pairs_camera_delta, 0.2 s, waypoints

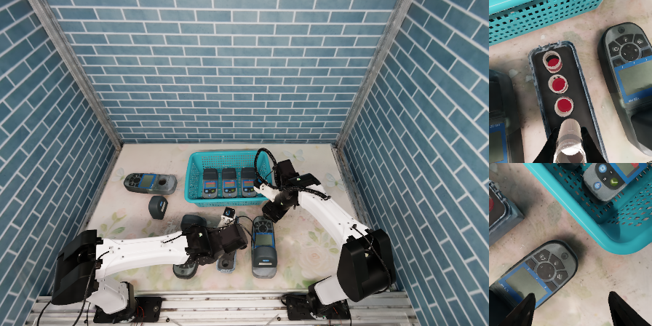R 100 168 853, -28 44 85, 64 -58 51, 71. L -61 264 799, 17 16 97, 95 24 -20, 23. Camera 890, 1 -64 -76

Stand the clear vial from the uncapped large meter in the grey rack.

R: rotation rx=+0.0 ry=+0.0 rz=+0.1 grip=+1 | L: position x=+0 y=+10 z=+12 rotation rx=-0.4 ry=-0.3 rz=+0.6 grip=-10
